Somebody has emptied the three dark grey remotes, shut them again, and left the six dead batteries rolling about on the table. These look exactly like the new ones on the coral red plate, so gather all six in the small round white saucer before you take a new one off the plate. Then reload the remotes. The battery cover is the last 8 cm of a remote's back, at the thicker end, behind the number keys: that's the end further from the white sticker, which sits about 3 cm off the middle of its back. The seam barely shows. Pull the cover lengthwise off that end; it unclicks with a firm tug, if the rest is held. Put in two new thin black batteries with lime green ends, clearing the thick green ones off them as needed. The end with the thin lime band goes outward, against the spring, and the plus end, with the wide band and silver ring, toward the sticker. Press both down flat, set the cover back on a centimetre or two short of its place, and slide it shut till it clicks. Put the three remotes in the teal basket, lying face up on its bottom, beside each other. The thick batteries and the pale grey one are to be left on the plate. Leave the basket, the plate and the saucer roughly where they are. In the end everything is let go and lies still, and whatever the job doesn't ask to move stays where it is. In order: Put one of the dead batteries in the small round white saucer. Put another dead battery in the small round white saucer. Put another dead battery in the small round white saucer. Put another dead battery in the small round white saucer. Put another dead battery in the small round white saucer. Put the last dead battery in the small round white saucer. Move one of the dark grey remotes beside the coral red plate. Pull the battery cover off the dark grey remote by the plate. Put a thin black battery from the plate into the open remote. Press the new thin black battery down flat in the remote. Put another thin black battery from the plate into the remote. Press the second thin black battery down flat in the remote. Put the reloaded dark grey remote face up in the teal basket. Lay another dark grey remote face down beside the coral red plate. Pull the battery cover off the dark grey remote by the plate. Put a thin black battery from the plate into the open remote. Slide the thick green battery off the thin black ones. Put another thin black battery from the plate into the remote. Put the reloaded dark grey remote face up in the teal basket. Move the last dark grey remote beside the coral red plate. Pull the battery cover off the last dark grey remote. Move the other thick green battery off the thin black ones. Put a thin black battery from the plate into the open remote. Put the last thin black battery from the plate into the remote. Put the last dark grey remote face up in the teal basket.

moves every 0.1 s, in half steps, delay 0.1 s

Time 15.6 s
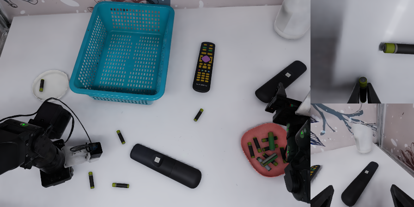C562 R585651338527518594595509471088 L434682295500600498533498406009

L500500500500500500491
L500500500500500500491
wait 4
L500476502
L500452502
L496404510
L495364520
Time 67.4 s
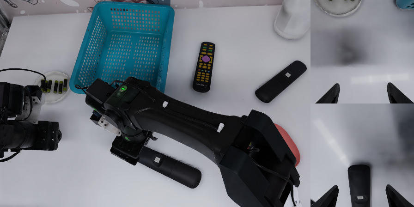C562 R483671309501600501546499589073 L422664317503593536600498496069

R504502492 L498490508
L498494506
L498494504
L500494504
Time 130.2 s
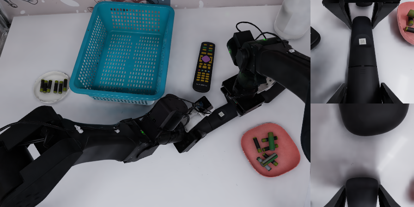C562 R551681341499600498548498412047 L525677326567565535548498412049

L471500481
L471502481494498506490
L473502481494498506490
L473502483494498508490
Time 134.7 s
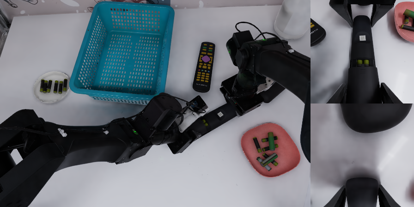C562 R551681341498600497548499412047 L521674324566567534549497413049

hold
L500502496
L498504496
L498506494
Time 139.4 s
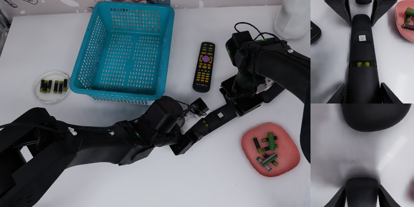C562 R551681340499600497549498413047 L522677324567566534548497413049

L498502496
hold
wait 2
L500484498
L500466498
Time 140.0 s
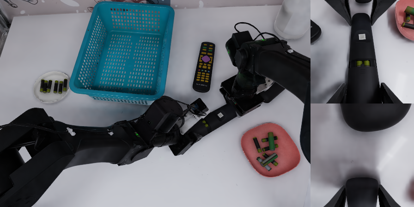C562 R551681340499600497549498413047 L522677324566567534548497412049

L500458500
L504450504
L512460509508500494490
L521472513510500490490
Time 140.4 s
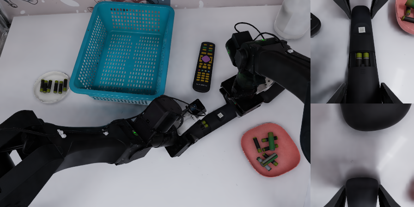C562 R551681340499600497549498413047 L519677322562571532549496413049

L525472517511502487490
L525470517511502487490
L525470517509502488490
L525470517511502487490
L525470517511502487490
L525470517511502487490
L525470517509500488490
L523472515509500488490
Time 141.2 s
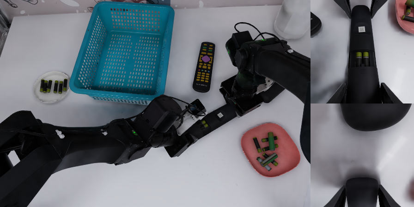C562 R550681340499600497549498413047 L519676322563571532549497413049

L519478513508500490490
L515482511506500492490
L508488508
L504496504
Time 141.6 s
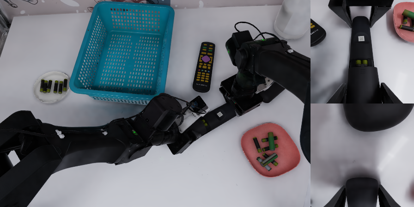C562 R550681341498600498549499413047 L521673324566567535549498413049

hold
L500506498
L500506498
L498506498
L498506498
L498504496
L498504496
L498504498
L498504498
L494512496
L490520496
L492530498
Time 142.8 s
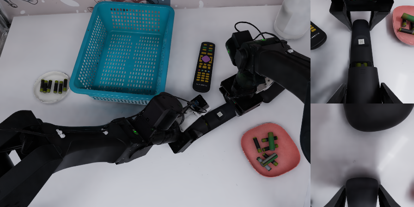C562 R550681341498600498549499413047 L522673324566566535548498412049

L492538498
L492532498
L498520502
L502512504
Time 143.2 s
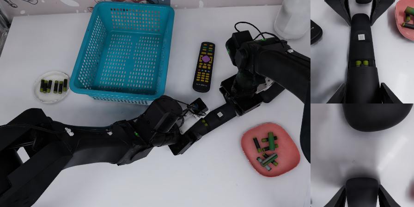C562 R550680341499600497549498413047 L522677324566566535548497412049

L506510506
L510508508
L512506507
L512506507
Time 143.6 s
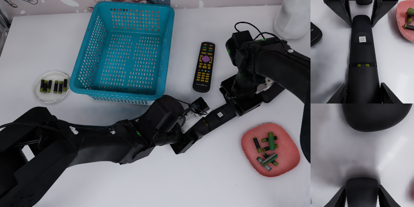C562 R550680341499600497549498413047 L523677325567566535548498412049

L508506506
L504506504
R498502498 L500506502
R498502498 L498508502
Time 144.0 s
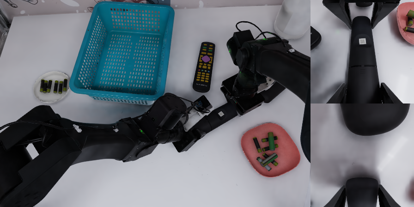C562 R551680341499600498548498412047 L525677326567565535548498412049

L498506502
L498506502
R498502498 L498506502
R496502498 L498506502
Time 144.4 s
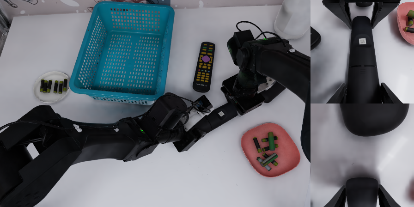C562 R551680341499600498548498412047 L525677326567566534548498412049

R496502498 L498506500
R496502498 L498506500
R496502498 L496506500
R498502498 L496506500
L496506500
L498506498
R489508488494498504490 L502500500
R479514477488498509490 L506496500502500498490
R470520465483496513490 L510494502
R460526454479494515490 L514492503504500494490
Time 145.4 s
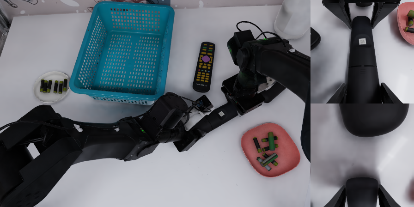C562 R552681341499600498548498412047 L525677326567566534548497412049

R451528444475494519490 L518488505506500492490
R443534434469492521490 L522486507506502492490
R443532434471492521490 L520486507506500490490
R445532436471492521490 L518486507504500492490
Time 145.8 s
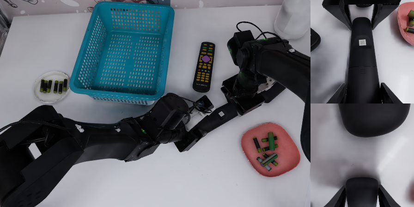C562 R552681341499600497548498412047 L525677326567566535548499412049

R445532436471492521490 L520486505504502492490
R445532436471492521490 L520486505504502492490
R475514471486496511490 L510494504500500496490
R506496506502500500490 L498500500496498502490
R504498504
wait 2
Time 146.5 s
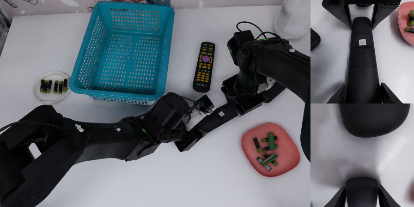C562 R552681341499600497548498412047 L525677327566566535548498412049

hold
L500500500
hold
hold
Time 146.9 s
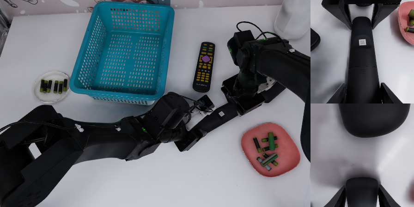C562 R552681341499600497548498412047 L525677327566567535548498412049

hold
L500500500498500498524
L500500500498500498524
L502498498500502498516
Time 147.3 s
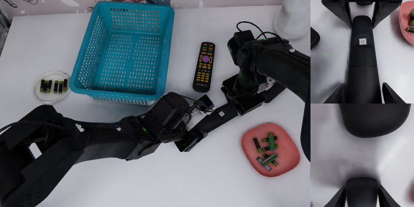C562 R552681341499600497548498413047 L525678326565568534549497413063

L506486500506504498500
L506482502506504498500
L504482504506502498500
L504470504506502498500
L504458504506502498500
R500498500 L504430504506502498500
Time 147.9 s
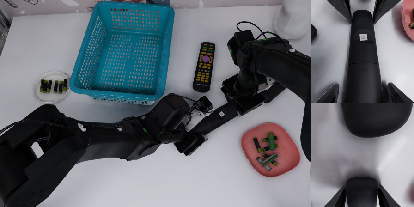C562 R552681341499600497549498413047 L525680326564569533550496413071

R500494500 L504402506506502496500
R498474502 L504376506506502494500
R494454502502498500490 L502368504504500496500
R490418504512494505490 L492374500492496494500
